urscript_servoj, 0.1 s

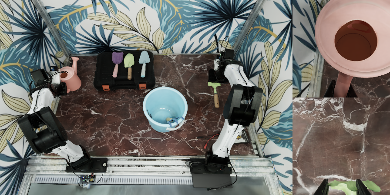R joints -10 113 89 -44 -3 -4, 459 -375 102, 37 -1 -93, -9 -100 -2, 41. L joints 28 90 63 -24 12 22, 380 473 143, 62 12 -78, 8 -99 -10, 16. Camera -141 -10 940, 50 2 -87, 1 -100 -2
servoj([-0.1705, 1.9647, 1.5603, -0.7654, -0.0548, -0.0683]) # right
rq_move(143) # right
servoj([0.4943, 1.5748, 1.0979, -0.4138, 0.2080, 0.3826]) # left
rq_move(212) # left

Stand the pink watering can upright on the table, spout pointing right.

servoj([-0.1698, 1.9659, 1.5561, -0.7610, -0.0559, -0.0703]) # right
rq_move(184) # right
servoj([0.4884, 1.5708, 1.1004, -0.4205, 0.2044, 0.3797]) # left
rq_move(255) # left
